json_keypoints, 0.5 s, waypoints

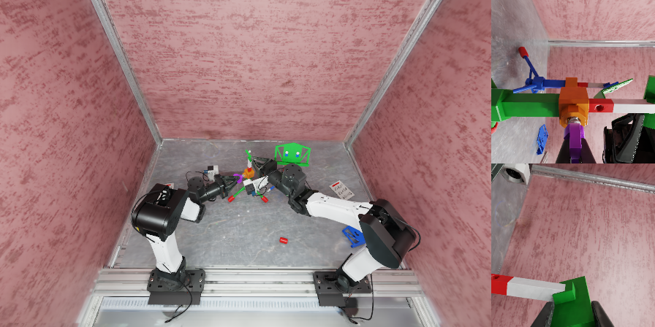R 375 26 268, 72 69 -5, -7 14 99, 33. L 360 96 166, 53 -85 0, 1 0 100, 7. Camera -120 75 863, 63 -2 -78, 0 -100 3
{"right": {"points": [288.2, -56.9, 273.6, 376.8, 22.1, 242.2, 373.0, 29.6, 294.1]}, "left": {"points": [296.9, 198.5, 166.6, 360.2, 96.5, 179.8, 359.9, 96.4, 152.8]}}

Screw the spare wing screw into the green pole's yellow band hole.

{"right": {"points": [287.2, -55.8, 273.7, 374.7, 24.7, 245.9, 371.1, 31.3, 291.0]}, "left": {"points": [296.4, 196.5, 164.7, 349.9, 88.5, 170.3, 369.0, 100.3, 158.6]}}
